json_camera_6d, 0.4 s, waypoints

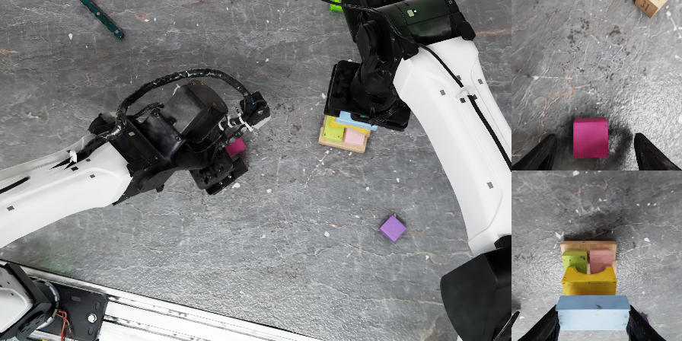R 149 -83 688, 1 20 98, 97 22 -6, 60. L -42 -36 755, 43 -6 90, 50 85 -19, 71. Camera 755, 0 -18 -98
{"right": {"position": [0.149, -0.083, 0.688], "rotation": [0.225, -0.955, 0.194, 0.974, 0.218, -0.059], "gripper": 0.060}, "left": {"position": [-0.042, -0.036, 0.755], "rotation": [0.752, -0.530, -0.393, 0.499, 0.846, -0.187], "gripper": 0.071}}

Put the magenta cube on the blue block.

{"right": {"position": [0.146, -0.087, 0.692], "rotation": [0.222, -0.958, 0.180, 0.975, 0.218, -0.042], "gripper": 0.020}, "left": {"position": [-0.040, -0.042, 0.756], "rotation": [0.746, -0.523, -0.412, 0.508, 0.848, -0.155], "gripper": 0.070}}
